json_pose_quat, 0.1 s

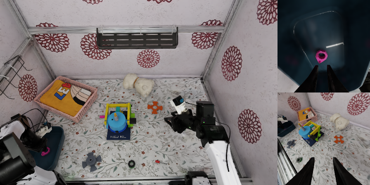R 256 -208 256, 60 58 -55, 64 -76 -11, 44. L 193 456 63, -1 0 -100, -25 -97 0, 22. Camera -136 -55 900, 65 -1 -76, -2 -100 0
{"right": {"position": [0.256, -0.208, 0.256], "rotation": [0.207, -0.836, -0.278, -0.425], "gripper": 0.044}, "left": {"position": [0.193, 0.456, 0.063], "rotation": [0.001, 0.992, -0.126, -0.004], "gripper": 0.022}}

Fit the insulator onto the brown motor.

{"right": {"gripper": 0.045}, "left": {"position": [0.199, 0.453, 0.058], "rotation": [0.000, 1.000, -0.009, 0.003], "gripper": 0.021}}
